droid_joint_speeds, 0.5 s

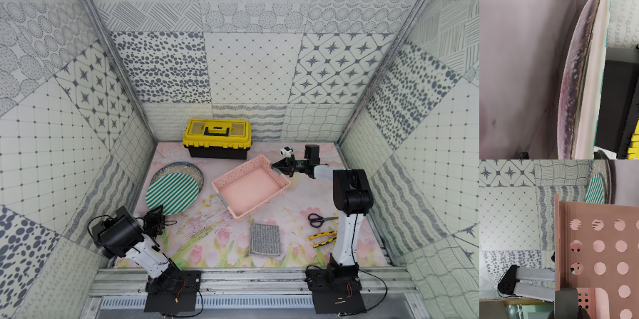R joints 2 124 77 11 -86 56, 441 -111 147, 0 100 -3, -1 -3 -100, 14. L joints 46 101 6 62 48 -64, 275 413 26, 93 -10 -36, 36 -4 93, 39. Camera -117 60 882, 63 -1 -77, -1 -100 1

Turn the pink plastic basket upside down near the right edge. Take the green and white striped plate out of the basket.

[0.00, 0.00, 0.00, 0.00, 0.00, 0.00, 1.00, 0.28, -0.32, -0.07, -0.68, 0.32, 0.37, 0.55]
